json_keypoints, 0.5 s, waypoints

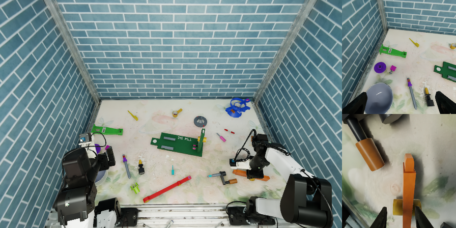R 181 -338 57, -3 1 -100, 97 -23 -3, 38. L 187 342 296, 84 16 -52, 19 -98 1, 95. Camera -126 62 903, 64 -1 -77, -1 -100 1
{"right": {"points": [185.1, -338.3, 177.2, 152.9, -331.1, 58.3, 209.4, -344.2, 56.3]}, "left": {"points": [85.7, 322.8, 357.6, 197.7, 285.6, 296.1, 175.5, 398.5, 295.2]}}

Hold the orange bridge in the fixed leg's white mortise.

{"right": {"points": [189.1, -339.5, 157.6, 161.4, -332.7, 37.4, 217.8, -346.2, 37.7]}, "left": {"points": [85.7, 322.7, 357.4, 197.7, 285.6, 295.9, 175.6, 398.4, 295.0]}}
